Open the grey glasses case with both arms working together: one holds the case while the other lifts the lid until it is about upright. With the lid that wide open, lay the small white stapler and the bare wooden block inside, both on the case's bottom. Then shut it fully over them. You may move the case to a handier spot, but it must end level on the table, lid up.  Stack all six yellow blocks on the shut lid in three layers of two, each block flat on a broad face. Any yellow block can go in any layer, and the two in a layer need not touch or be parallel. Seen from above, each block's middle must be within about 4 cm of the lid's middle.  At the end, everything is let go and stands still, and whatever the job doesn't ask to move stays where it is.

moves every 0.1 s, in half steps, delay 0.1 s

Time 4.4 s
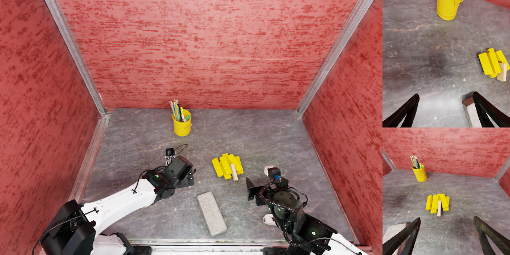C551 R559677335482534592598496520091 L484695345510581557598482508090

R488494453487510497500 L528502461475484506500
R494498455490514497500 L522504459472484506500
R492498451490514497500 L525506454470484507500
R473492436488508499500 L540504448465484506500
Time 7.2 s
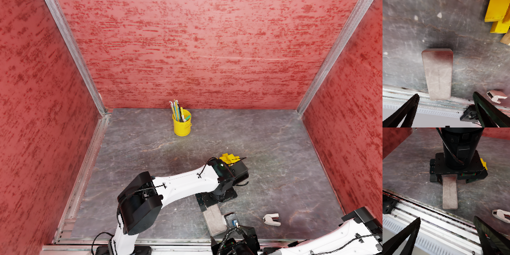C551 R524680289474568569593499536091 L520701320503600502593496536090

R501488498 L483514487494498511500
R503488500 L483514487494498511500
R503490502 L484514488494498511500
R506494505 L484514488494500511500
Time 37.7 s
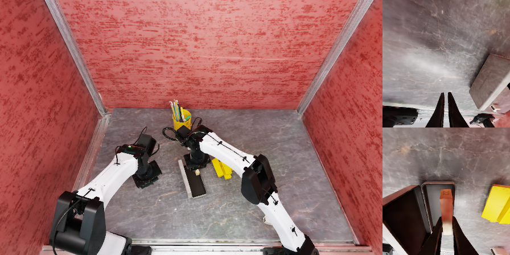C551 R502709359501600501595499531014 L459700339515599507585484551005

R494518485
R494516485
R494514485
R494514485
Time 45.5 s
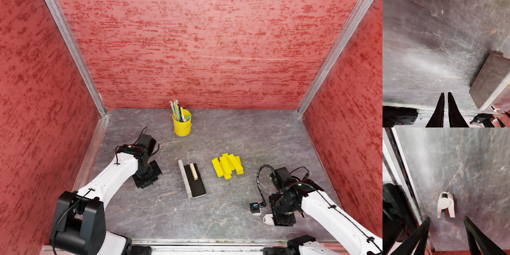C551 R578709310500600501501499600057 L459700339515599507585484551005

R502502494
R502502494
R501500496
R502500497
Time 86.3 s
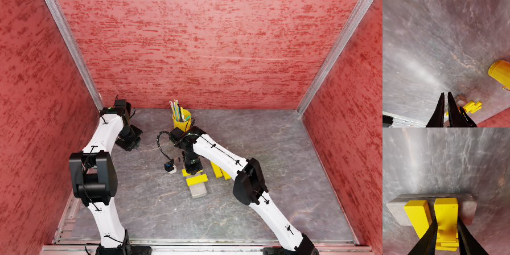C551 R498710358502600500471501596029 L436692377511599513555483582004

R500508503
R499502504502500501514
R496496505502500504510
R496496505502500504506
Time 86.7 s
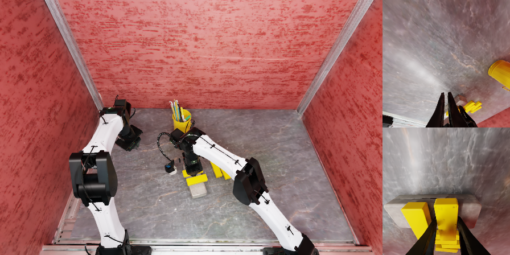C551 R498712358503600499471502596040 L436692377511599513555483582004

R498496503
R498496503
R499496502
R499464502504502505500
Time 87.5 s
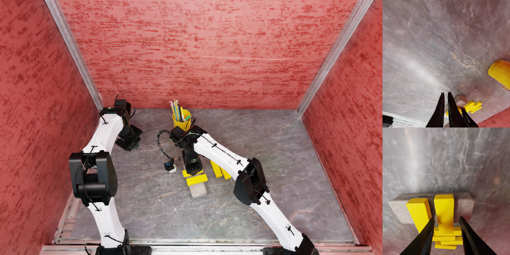C551 R498707359500600501473499596045 L436692377511599513555483582004

R557458501504550505500
R560470504507558508500
R546468513515560514500
R534468521521560516500
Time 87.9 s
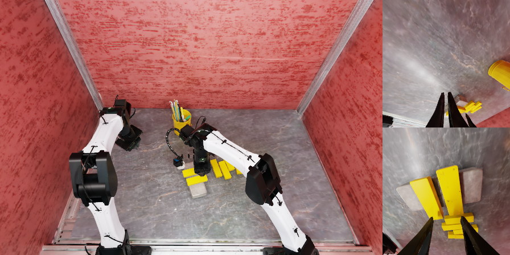C551 R510705356503600499497501600046 L436692377511599513555483582004

R535472524521560516500
R536474528519560515500
R539476528519562515500
R542474527519562515500
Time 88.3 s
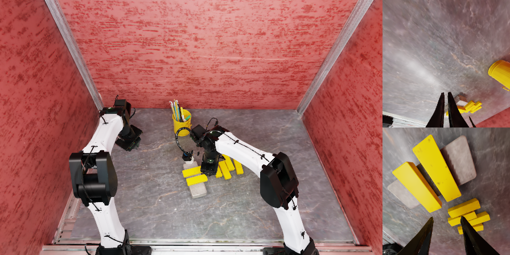C551 R518705357500600503524497597046 L436692377511599513555483582004

R543474523519562515500
R542472525519562515500
R542472527521562516500
R543474526519562515500
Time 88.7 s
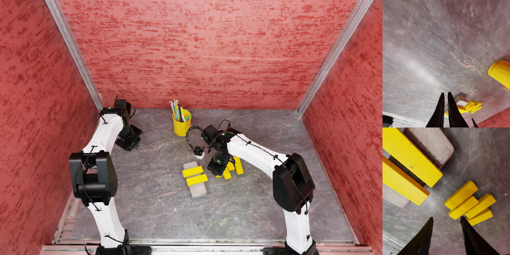C551 R526705357498600508548494588046 L436692377511599513555483582004

R545476524519562515500
R545476527519562515500
R546476525519562515500
R548476527518562516500
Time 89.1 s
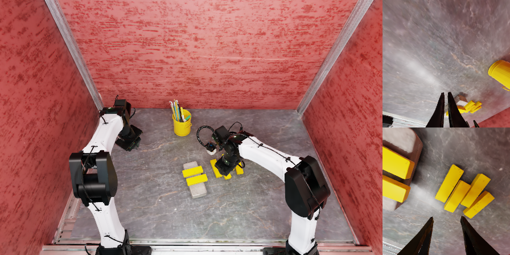C551 R535705358497599512570493571046 L436692377511599513555483582004

R548476527519560515500
R548476527521560516500
R546478525521560516500
R548484527521560516500
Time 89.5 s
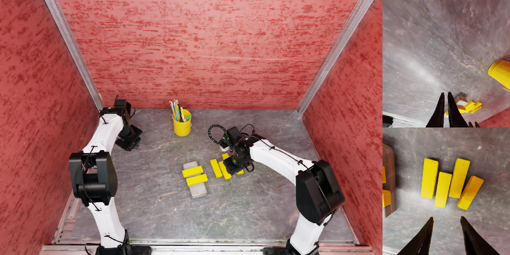C551 R545705358497598518589495545046 L436692377511599513555483582004

R548488529519560515500
R541500529519556512500
R535512527519550512500
R520526526518534509500
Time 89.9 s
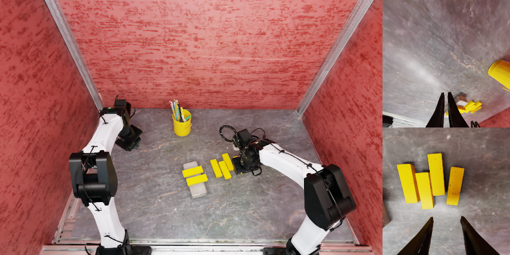C551 R552707359498598522597497523046 L436692377511599513555483582004

R509530527517522508500
R498526532516514505500
R496522535516510505500
R497516530513508503500
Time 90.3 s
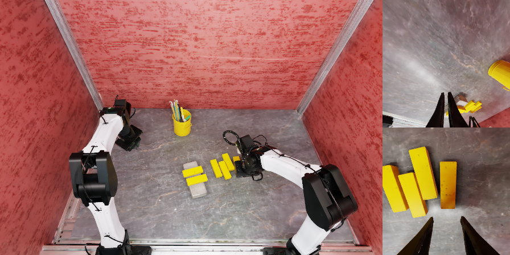C551 R554713359497597525599499514046 L436692377511599513555483582004

R499520524509508502500
R501520521507508500500
R501520518506508499500
R502522517506506499500
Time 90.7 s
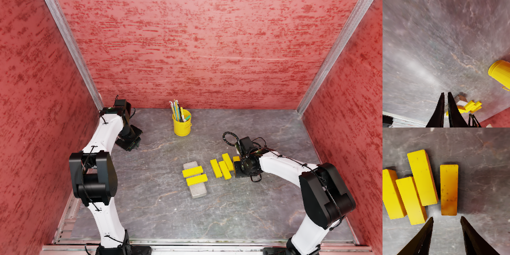C551 R553717360496596527599500513046 L436692377511599513555483582004

R502520517506506499500
R502520517506506499500
R502518517506506499500
R502514517506506499500
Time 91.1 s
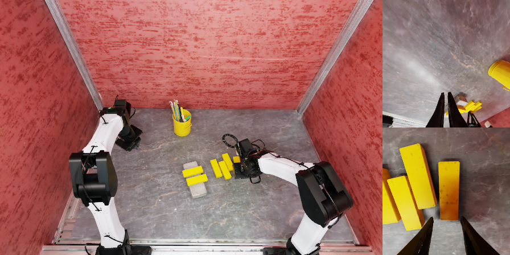C551 R553720360496596527599500513046 L436692377511599513555483582004

R502508517506506499500
R502504517504506498500
R503502515504506498500
R502502514504506498500
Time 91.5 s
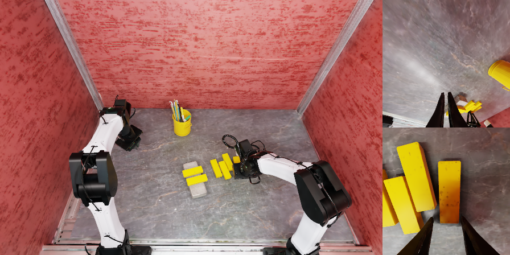C551 R553720360496596527599500513046 L436692377511599513555483582004

R502500514504506498500
R502500514504506498500
R500498513
R500498510
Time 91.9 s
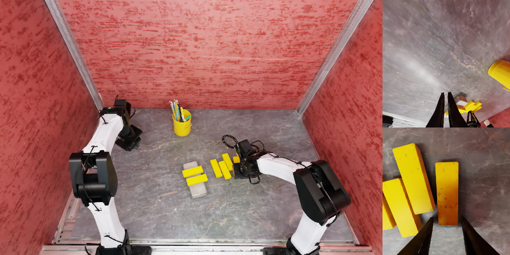C551 R554721361498596528599499510046 L436692377511599513555483582004

R498498506
R498498503
hold
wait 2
R499498502502498501476
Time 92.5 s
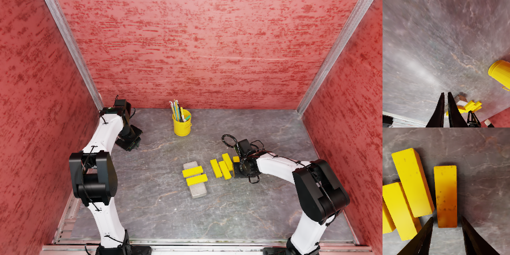C551 R554721362498596529600499510046 L436692377511599513555483582004

R499498502502498501476
R498498499499498502486
R498500499499498502493
R498500499499498502493
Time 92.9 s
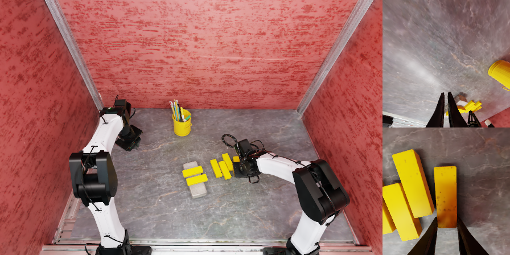C551 R554721362498596529600499510029 L436692377511599513555483582004

R498500499499498502493
R497464498
R494428498
R479404491
R465390483503496502490
R446410469502494501490
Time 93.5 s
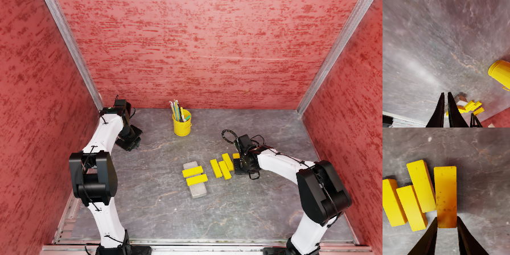C551 R552713363498596529599500510029 L436692377511599513555483582004

R431438455498492499504
R443464456497496498500
R445478457498498496490
R442484463500500497490
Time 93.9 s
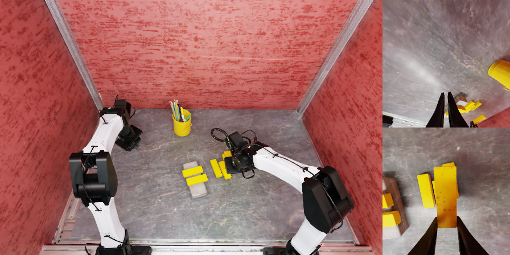C551 R540704358494596528599501517029 L436692377511599513555483582004

R431486465501500496504
R424492467502498497500
R426498466501500496490
R430500466499500494490
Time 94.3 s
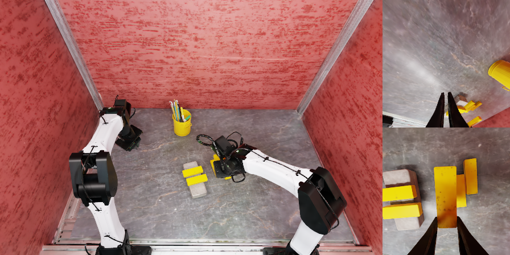C551 R528703353492596529598501521029 L436692377511599513555483582004

R429498468501500496504
R426496468501500496500
R430498466501500496490
R430498466501500496490
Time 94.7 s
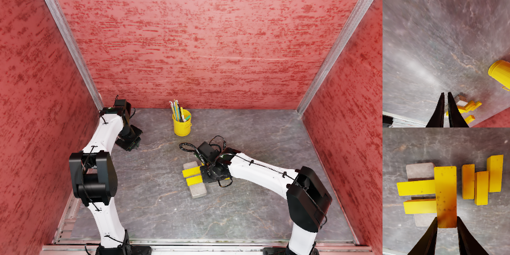C551 R513702347491596528597502526029 L436692377511599513555483582004

R436498468502500494504
R446498471502500494500
R461500478502502494490
R473504482502502494490
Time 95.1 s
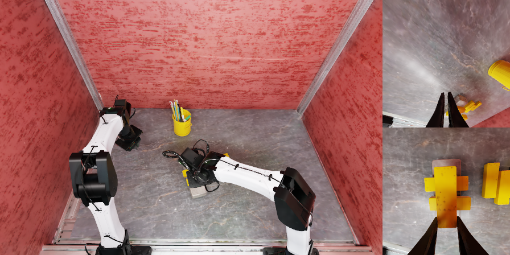C551 R502702343490596527596502529029 L436692377511599513555483582004

R480506487502502494504
R481506488502502494500
R489504491504502495490
R498508493504502495490
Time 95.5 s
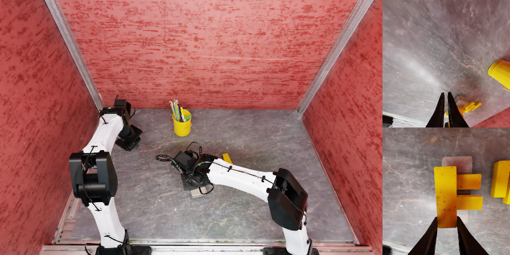C551 R498703341490596527596502529029 L436692377511599513555483582004

R504512498504502495504
R506518499504502495500
R506524499504502495490
R507530498502502494490
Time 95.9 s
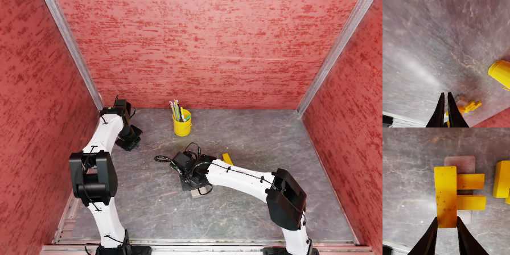C551 R497704341489596527596502530029 L436692377511599513555483582004

R508528496502502494504
R508522496502502494500
R508516496504502495490
R507512498504502495490
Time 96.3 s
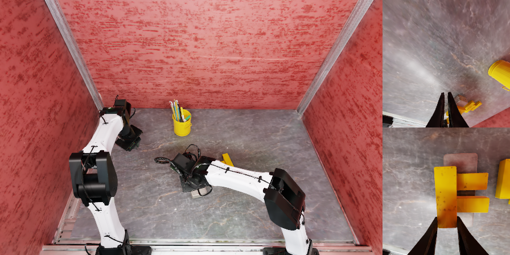C551 R497706341490596527596502530029 L436692377511599513555483582004

R508512496502502494504
R508510496502502494500
R508510496502502494490
R507508498
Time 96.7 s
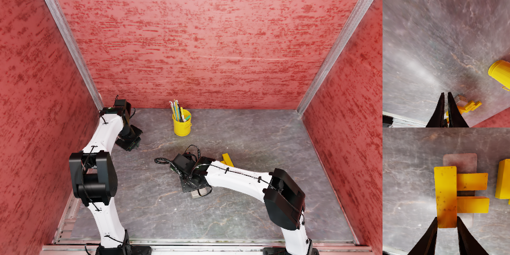C551 R497707341491596528596500529029 L436692377511599513555483582004

R504506498500502497504
hold
R501500498500500500490
hold
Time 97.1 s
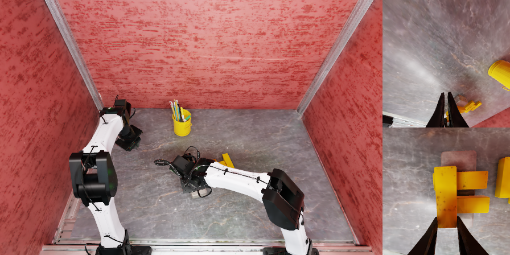C551 R498707341492596528596499528029 L436692377511599513555483582004

R501500498500500500504
hold
R500496500500500500490
R500500500
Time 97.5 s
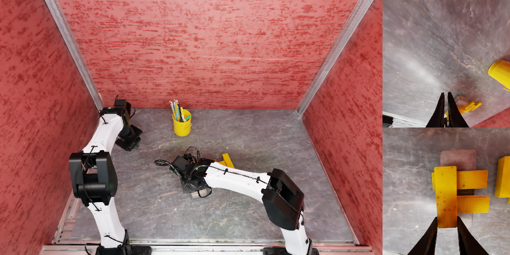C551 R498708340493596528596499528029 L436692377511599513555483582004

R500502500
R500504500500500500514
R500502500500500500510
R500502500500500500507
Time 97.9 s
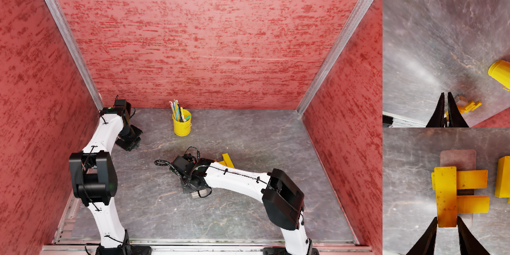C551 R498708340493596528596499528036 L436692377511599513555483582004

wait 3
R499472502
R500442503
R510430513497500500513
R520428526496500502513
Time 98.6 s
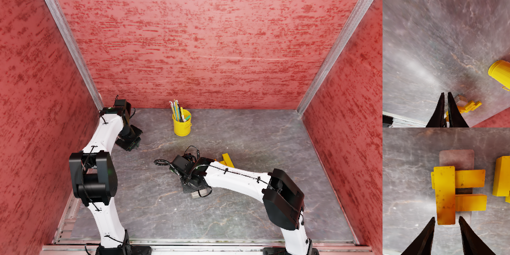C551 R498704341493596528596498528044 L436692377511599513555483582004

R545448543491498498508
R563462556487498497500
R560468556487496500500
R557472554486494502500
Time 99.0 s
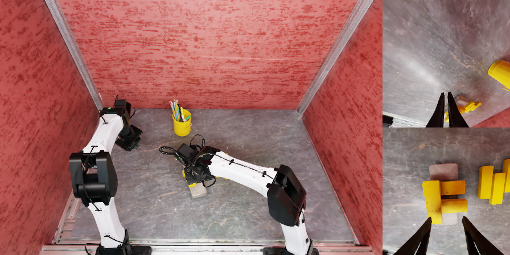C551 R504701348497597525597497525051 L436692377511599513555483582004

R552478550484490501500
R553480553483490502500
R533486536486490502500
R540496536483490499500
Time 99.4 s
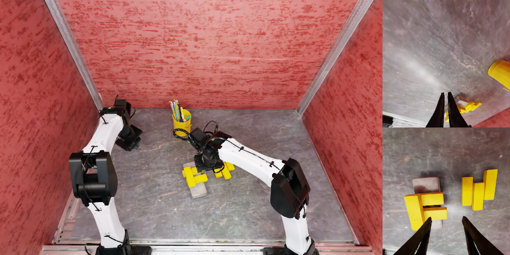C551 R514698358497598521597498525052 L436692377511599513555483582004

R546498538483490499500
R552496547480490500500
R542494537484492501500
R545492537484492501500
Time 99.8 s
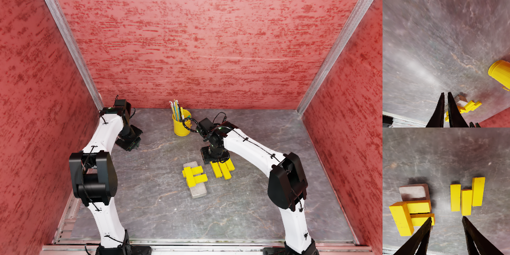C551 R523698368498599515597498525052 L436692377511599513555483582004

R548494537483492499500
R551494545480490500500
R543496533483492499500
R551506529481494498500
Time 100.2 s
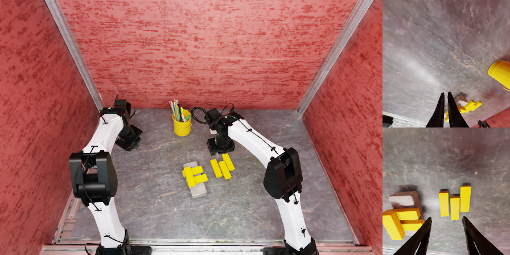C551 R528698375499599511596498527052 L436692377511599513555483582004

R552512527480492500500
R544512531482492501500
R539532525483492502500
R537548514483494502500
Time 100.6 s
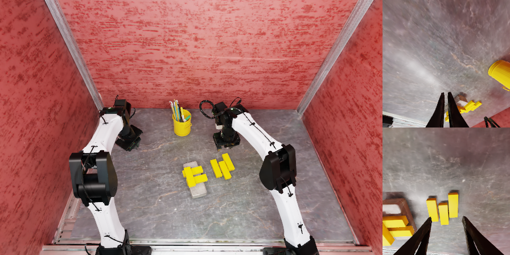C551 R535701383501600506596497527052 L436692377511599513555483582004

R523560500486494502500
R508564496490494503500
R498562493492494504500
R493550500497496508500
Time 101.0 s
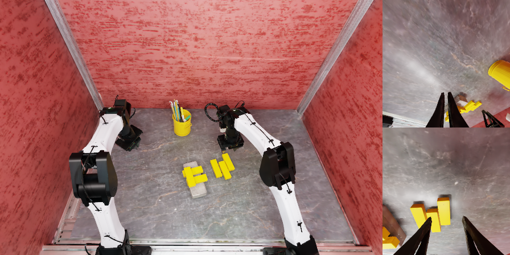C551 R541709384504600500596496528052 L436692377511599513555483582004

R491534505500496507500
R490528503500496507500
R490522503500498507500
R493524500497498508500
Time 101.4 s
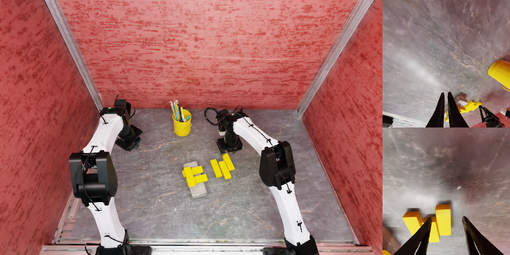C551 R541715384504600500596496528052 L436692377511599513555483582004

R494522498497498508500
R494520498497498508500
R494524495495498506500
R494518495495498506500
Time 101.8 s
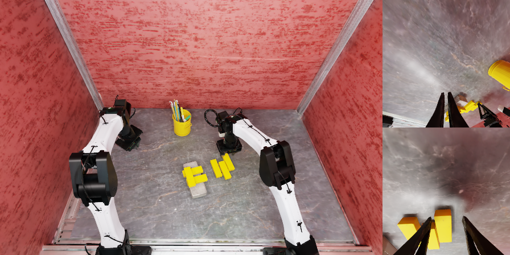C551 R541718384503600501596497528052 L436692377511599513555483582004

R495514496495498506500
R495512494494498505500
R496510492494498505500
R496510492494498505500
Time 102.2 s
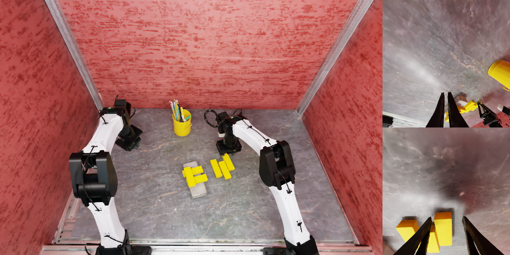C551 R540719385503600502596497528052 L436692377511599513555483582004

R496508492494498505500
R498508493495498504500
R499506494
R501502496
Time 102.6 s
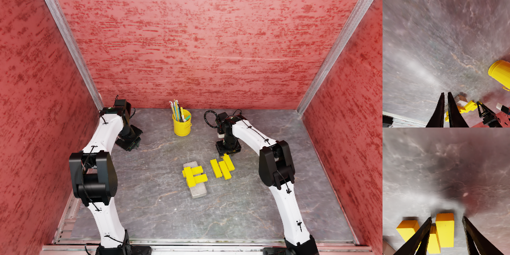C551 R540720384501600500596499529052 L436692377511599513555483582004

hold
hold
hold
hold
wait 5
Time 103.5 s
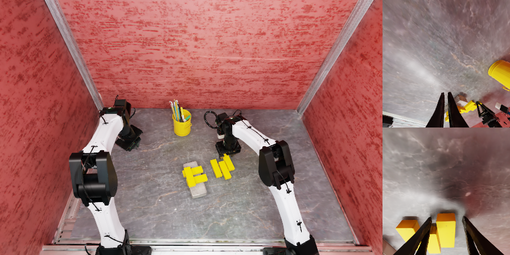C551 R540721384501600499596500529052 L436692377511599513555483582004

R502498501500500500470
R502498501500500500470
R500498503500500500483
R499498502502500501494
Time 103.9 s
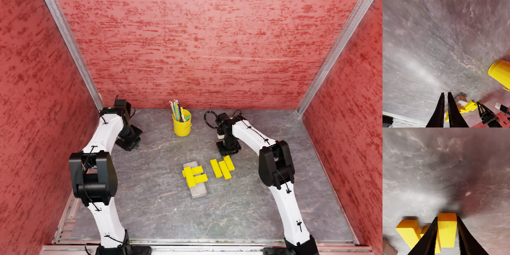C551 R540721383501600499596500529029 L436692377511599513555483582004

R499498502502500501494
R499498502502500501493
R497460500
R494422498500500500504
R477396490
R461388482503500502490
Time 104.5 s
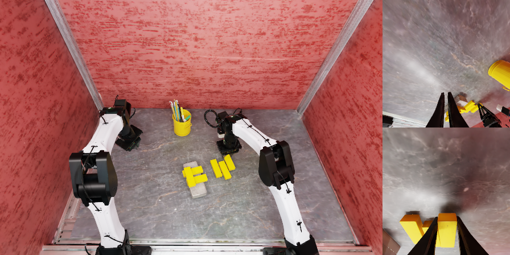C551 R539715384501600499596500529029 L436692377511599513555483582004

R445426457
R430456436494502498504
R428466440497504498500
R425470450500506500500
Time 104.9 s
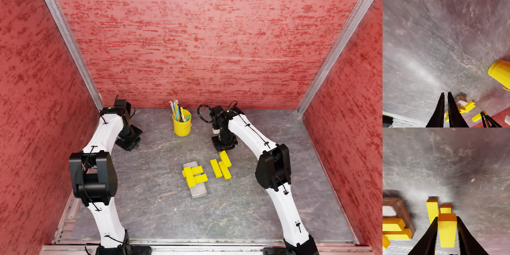C551 R529706377502600497595499532029 L436692377511599513555483582004

R425470457504508501500
R422476460505510504500
R442486468503510502500
R440490466503510502500
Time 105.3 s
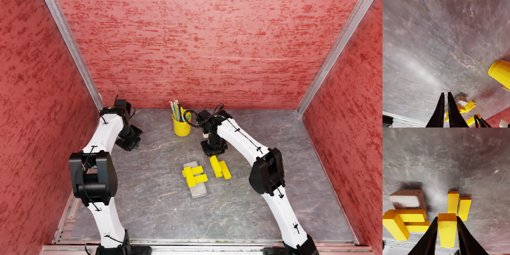C551 R519703371501600498595500532029 L436692377511599513555483582004

R440494469503510502500
R438494470505508504500
R439498471505506504500
R450504474503506502500
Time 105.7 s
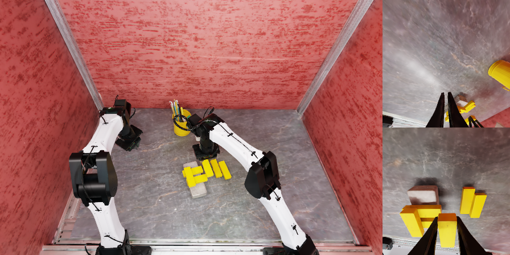C551 R509702365500600499595500531029 L436692377511599513555483582004

R458506485503508502500
R466508492503508502500
R472506496503506502500
R481508498
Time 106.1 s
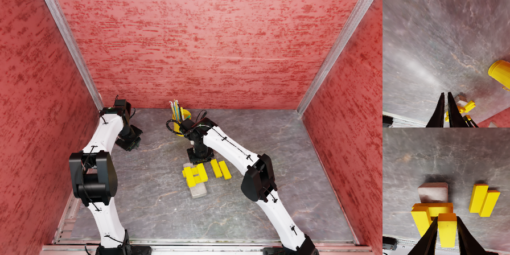C551 R505703362500600499596500529029 L436692377511599513555483582004

R486512502502504501500
R488516503
R488522503500504500500
R489526501
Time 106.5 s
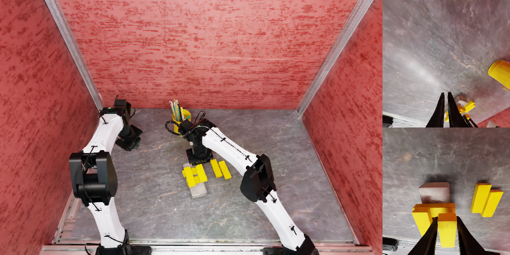C551 R505704362500600499596500529029 L436692377511599513555483582004

R490524503498502499500
R489516501
R489510501
R492502501
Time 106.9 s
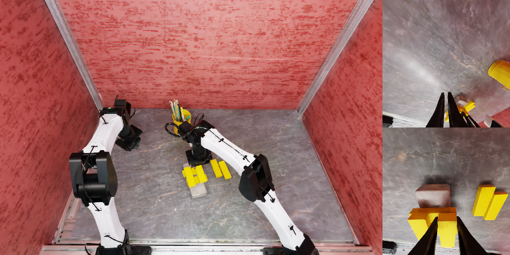C551 R504707362501600498596499528029 L436692377511599513555483582004

R492498501
R490498500
R492498501
R492498501
R493500500
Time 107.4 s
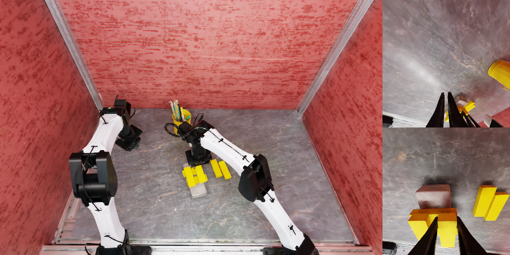C551 R504707362501600498596500528029 L436692377511599513555483582004

R496502502
R499502502
hold
hold
